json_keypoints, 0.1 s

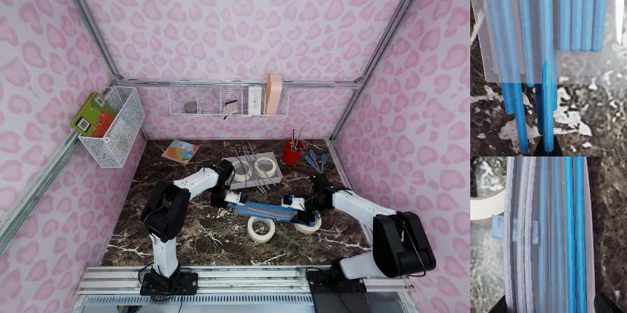R 248 -187 59, 9 50 -86, 98 -17 0, 63. L 296 115 49, -5 -13 -99, -98 18 2, 2. Camera -104 70 871, 64 -1 -77, -1 -100 0
{"right": {"points": [237.8, -247.3, 161.9, 207.5, -180.1, 58.5, 289.5, -194.6, 58.6]}, "left": {"points": [302.1, 131.0, 167.3, 285.6, 116.9, 48.8, 307.3, 112.9, 48.3]}}

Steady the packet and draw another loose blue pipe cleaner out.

{"right": {"points": [238.1, -247.3, 162.0, 211.2, -180.6, 58.5, 286.8, -194.1, 58.6]}, "left": {"points": [312.0, 152.3, 169.6, 288.2, 138.5, 52.4, 307.7, 134.3, 50.7]}}
